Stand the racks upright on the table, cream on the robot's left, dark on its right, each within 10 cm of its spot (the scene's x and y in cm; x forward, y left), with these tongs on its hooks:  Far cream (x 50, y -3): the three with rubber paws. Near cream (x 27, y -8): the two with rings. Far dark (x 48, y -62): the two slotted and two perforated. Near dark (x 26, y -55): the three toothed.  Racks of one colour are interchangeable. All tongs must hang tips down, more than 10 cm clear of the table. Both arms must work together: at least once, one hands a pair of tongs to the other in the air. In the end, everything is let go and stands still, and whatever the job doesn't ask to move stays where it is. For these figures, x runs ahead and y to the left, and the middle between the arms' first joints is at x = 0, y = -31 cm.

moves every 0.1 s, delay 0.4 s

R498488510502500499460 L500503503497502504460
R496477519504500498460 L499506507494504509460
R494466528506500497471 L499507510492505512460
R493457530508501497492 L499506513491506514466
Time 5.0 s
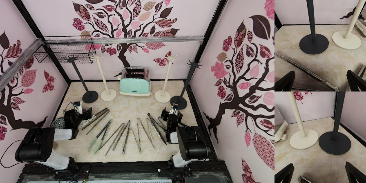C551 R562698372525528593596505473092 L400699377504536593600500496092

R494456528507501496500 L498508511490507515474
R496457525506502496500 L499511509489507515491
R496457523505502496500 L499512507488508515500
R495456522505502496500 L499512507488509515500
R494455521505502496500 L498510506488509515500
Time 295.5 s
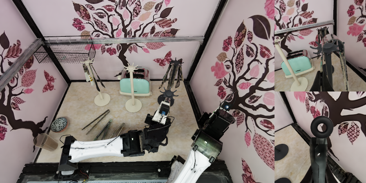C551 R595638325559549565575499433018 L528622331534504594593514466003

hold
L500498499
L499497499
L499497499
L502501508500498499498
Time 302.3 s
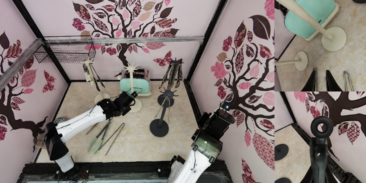C551 R595638325559548565575499433018 L477669367506573568565549442019

L465546499477496505500
L464547498476496504500
L467544497477496503500
L465543495477495502500
L465542493476494500500
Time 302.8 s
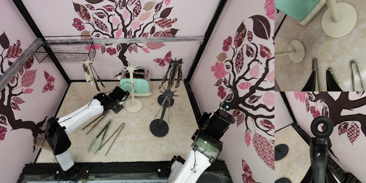C551 R595638325559548565575499433018 L463680370499586550566538435019

L469538492478495500500
L468539491477494499500
L471537489478494498500
L473534488479494498500
L481528489483496499500
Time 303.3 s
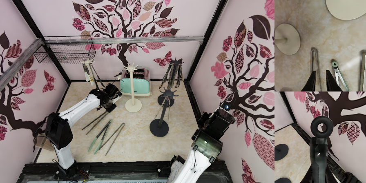C551 R595638325559548565575499433018 L449690372496595531571524434019

L487527489485497499500
L491528489487498499500
L491528490488498499500
L490529490489497500500
L491528491489498500500
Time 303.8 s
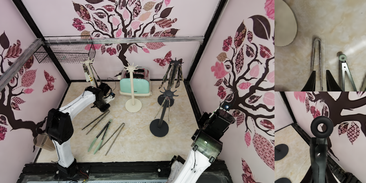C551 R595638325559548565575499433018 L438697371498599514577510437019

L492528492490498500500
L492527493490498500500
L492527493490498500500
L493525493491498501500
L495523492491499501500
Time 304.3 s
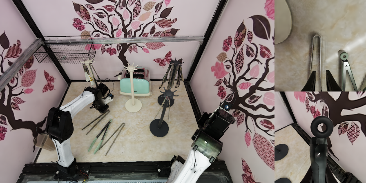C551 R595638325559548565575499433018 L436701370500600508579505439019

L496520492492499501500
L496519493492499501500
L496519493493499501500
L496519493493499501500
L496516493493499501500
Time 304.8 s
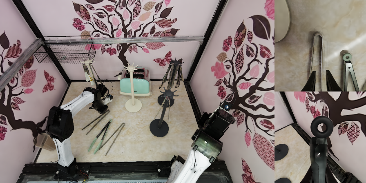C551 R595638325559548565575499433018 L435704370501600505580502440019

L498509495496499501500
L499502497
L500499498
L500499498
L500499498
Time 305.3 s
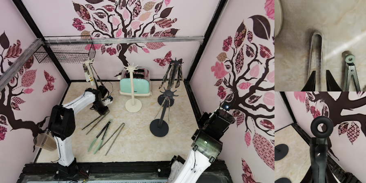C551 R595638325559548565575499433018 L434708369501600500580500440019

L500499498
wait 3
L500498500
hold
hold
L500498501
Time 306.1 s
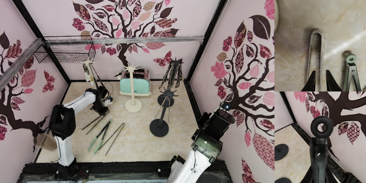C551 R595638325559548565575499433018 L433709368500600499580499440019

L500498501
hold
L501498501
L501498501
hold
L500498501
L499506500500501500500
L498513499500502500500
L498523499
L499530500
L500528504502502499500
L501526506502502499500
L502522507
L501521506
L500518503
L500514501
